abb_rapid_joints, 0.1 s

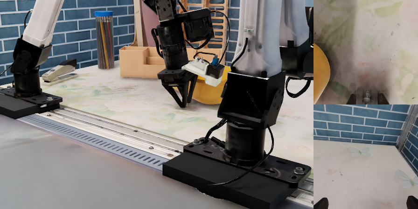R joints -2 88 13 65 4 -8, 367 -331 123, 98 -11 -19, -8 -99 15, 94. L joints -57 114 74 -37 -4 25, 228 -29 18, 16 -14 -98, -98 -15 -14, 23. Camera -539 -562 296, 74 60 -30, 63 -78 0
T_ROB_R: MoveAbsJ [-1.9,88.2,12.6,65.1,4.1,-7.7], vmax, fine, tool0;
T_ROB_R: g_MoveTo 93.6;
T_ROB_L: MoveAbsJ [-56.9,114.4,73.6,-37.1,-3.6,25.2], vmax, fine, tool0;
T_ROB_L: g_MoveTo 23.2;

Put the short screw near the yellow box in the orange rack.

T_ROB_L: MoveAbsJ [-56.9,114.4,73.5,-37.0,-3.6,25.2], vmax, fine, tool0;
T_ROB_L: g_MoveTo 21.1;
